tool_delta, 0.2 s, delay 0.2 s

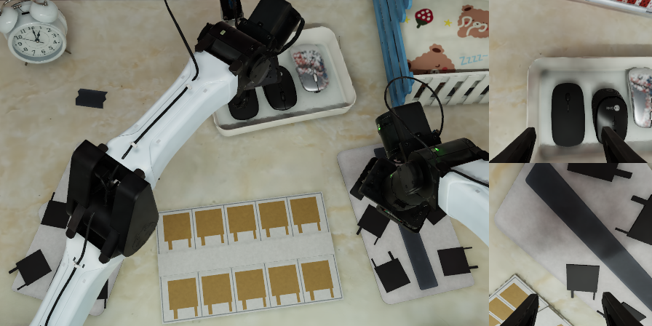R 230 809 272, -5 99 14, 83 12 -54, 60. L -2 766 502, -7 85 52, 98 -4 19, 65. Camera 868, 1 92 39, 100 -1 0

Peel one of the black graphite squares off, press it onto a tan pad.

R496500504498499499499 L454510437488498515490
